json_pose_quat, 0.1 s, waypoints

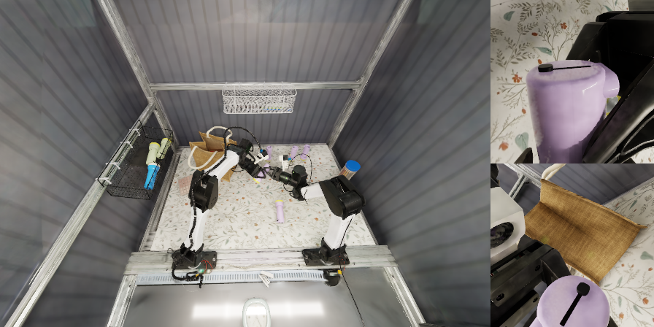R 407 -58 156, 54 84 -6, 44 -34 -83, 37. L 387 -30 140, -10 -70 -71, -83 -34 45, 55. Camera -133 62 875, 63 0 -77, -2 -100 -1
{"right": {"position": [0.407, -0.058, 0.156], "rotation": [0.574, -0.727, -0.008, -0.377], "gripper": 0.037}, "left": {"position": [0.387, -0.030, 0.140], "rotation": [0.358, 0.806, -0.451, 0.139], "gripper": 0.055}}

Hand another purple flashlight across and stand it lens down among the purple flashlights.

{"right": {"position": [0.412, -0.059, 0.159], "rotation": [0.577, -0.726, -0.005, -0.375], "gripper": 0.019}, "left": {"position": [0.384, -0.007, 0.159], "rotation": [0.359, 0.805, -0.451, 0.139]}}
